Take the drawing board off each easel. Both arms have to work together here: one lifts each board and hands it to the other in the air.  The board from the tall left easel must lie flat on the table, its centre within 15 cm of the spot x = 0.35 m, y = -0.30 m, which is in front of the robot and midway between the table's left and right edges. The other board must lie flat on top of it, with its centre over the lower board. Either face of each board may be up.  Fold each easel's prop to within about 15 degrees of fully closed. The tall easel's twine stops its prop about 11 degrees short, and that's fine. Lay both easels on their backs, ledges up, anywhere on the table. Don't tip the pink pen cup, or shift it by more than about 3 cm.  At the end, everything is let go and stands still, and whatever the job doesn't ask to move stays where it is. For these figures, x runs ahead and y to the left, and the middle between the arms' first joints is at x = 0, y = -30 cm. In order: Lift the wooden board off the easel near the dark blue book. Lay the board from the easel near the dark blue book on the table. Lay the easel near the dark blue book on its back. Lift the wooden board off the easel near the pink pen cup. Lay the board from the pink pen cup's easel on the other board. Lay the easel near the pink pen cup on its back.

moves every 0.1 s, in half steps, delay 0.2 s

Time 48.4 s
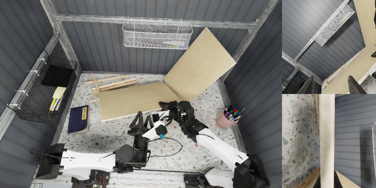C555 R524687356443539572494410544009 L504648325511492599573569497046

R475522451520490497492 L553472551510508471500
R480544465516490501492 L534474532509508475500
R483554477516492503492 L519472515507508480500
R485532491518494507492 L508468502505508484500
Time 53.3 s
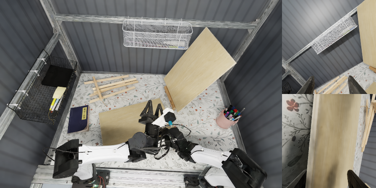C555 R523729325444567549470429563060 L513644334513485598582557498046

R559486482483520477500
R556484505485528489500
R557490515484532499500
R557500521482536507500
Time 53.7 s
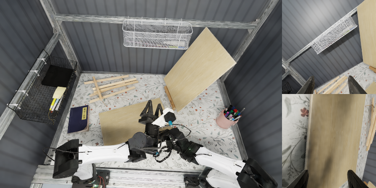C555 R523720324444565551475428564060 L513644334513485598582557498046

R552494525485536515500
R546484527487534521500
R544482527488534525500
R548486527486534527500
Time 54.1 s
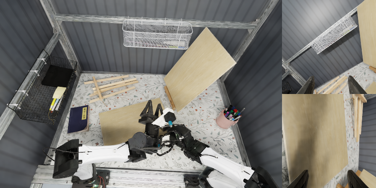C555 R526710330441554560497425566060 L513644334513485598582557498046

R548490525484534529500
R550496525480534531500
R552502523478534531500
R555508523474534534500
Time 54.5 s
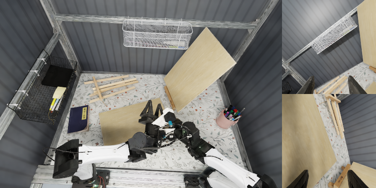C555 R530697337437536569524425561060 L513644334513485598582557498046

R557510523474534534500
R562512524472534536500
R562514524470532536500
R564514526468532538500
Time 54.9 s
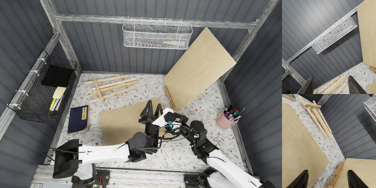C555 R535687342439521576549434557060 L513644334513485598582557498046

R566516526468532540500
R568514528469532542500
R570512530469534542500
R572512532471534544500
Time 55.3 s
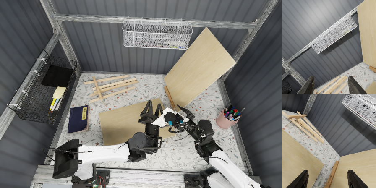C555 R543678347444508582570451552060 L513644334513485598582557498046

R574506534473534546500
R578502535475534548500
R578498537477532548500
R580496537479532549500
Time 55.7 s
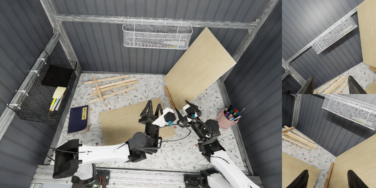C555 R552671350453496588585471544060 L513644334513485598582557498046

R581494539479530549500
R583494541479530551500
R587496543479530553500
R589502543479530555500
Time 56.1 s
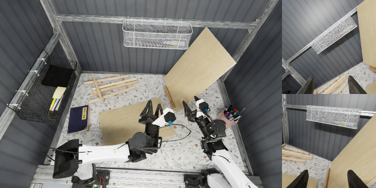C555 R562662354464484592593493536060 L513644334513485598582557498046

R591506542479530555500
R572520536479526541500
R572524534478526539500
R572530534476526538500
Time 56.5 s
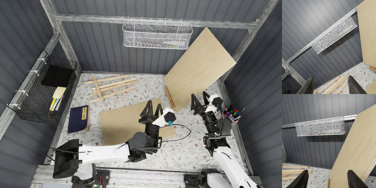C555 R571655357474474593594516530060 L513644334513485598582557498046

R576532537476526538500
R562540534476524528500
R558544530476522526500
R556546531475522524500
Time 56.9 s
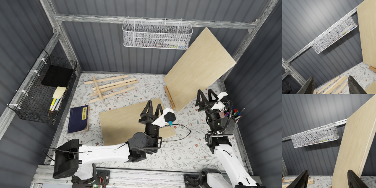C555 R577651359482470594591530528060 L513644334513485598582557498046

R558544530475524522500
R556546531475524520500
R554548529473522518500
R554550529473522518500
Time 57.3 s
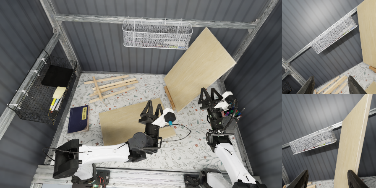C555 R580649360486467593589537526060 L513644334513485598582557498046

R554550531473522518500
R550554531473522518500
R544556529473520514500
R540558526473520510500
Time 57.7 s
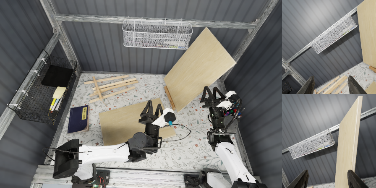C555 R583648361489466594587542525060 L513644334513485598582557498046

R538556524472520508500
R538556524472520506500
R538556524472520506500
R534558524472516506500
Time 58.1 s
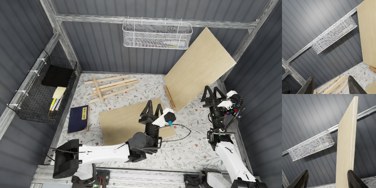C555 R584648361491466594586544524060 L513644334513485598582557498046

R525558520474512506500
R515552517476508503500
R507540512482504503500
R502530508486502501500
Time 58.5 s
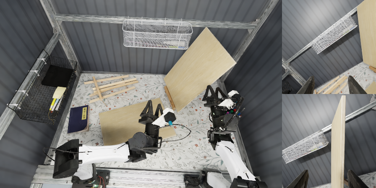C555 R588651363498471596587547516060 L513644334513485598582557498046

R498522506490500501500
R496514504494498500500
R496506500
hold
